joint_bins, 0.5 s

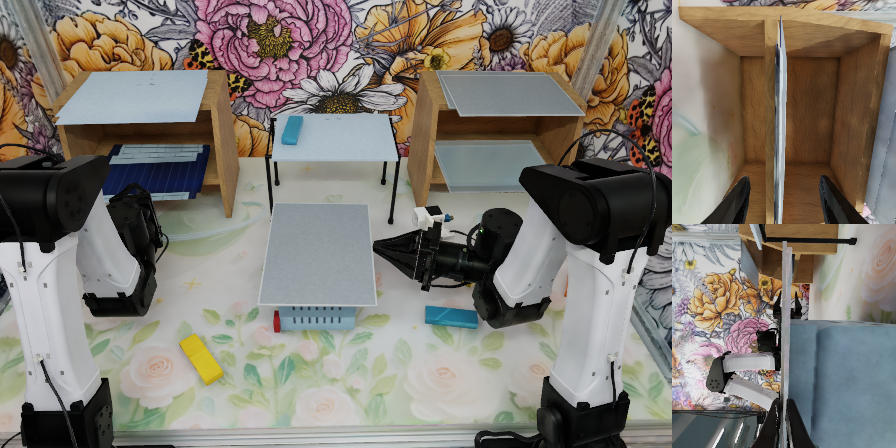R joints 12 111 24 87 -61 90, 299 -88 132, 28 96 0, 1 0 -100, 3. L joints 0 115 29 85 -15 -91, 443 350 118, 96 27 -4, 3 2 100, 53. Camera -246 11 664, 75 -3 -66, -3 -100 2

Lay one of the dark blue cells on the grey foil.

109 95 124 47 111 36 36 129 127 128 127 129 128 0
